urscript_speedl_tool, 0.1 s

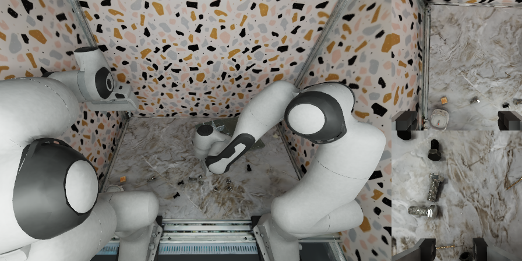R 43 801 442, -1 100 0, -34 0 94, 36. L -338 511 521, 0 100 -1, 100 0 3, 78. Camera 894, 1 76 65, 100 -1 0

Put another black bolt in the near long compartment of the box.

speedl(in_tool([0.254, -0.080, -0.002, 0.00, 0.00, 0.00]), a=5) # right
rq_move(135) # right
speedl(in_tool([0.000, 0.000, 0.000, 0.00, 0.00, 0.00]), a=5) # left
rq_move(0) # left
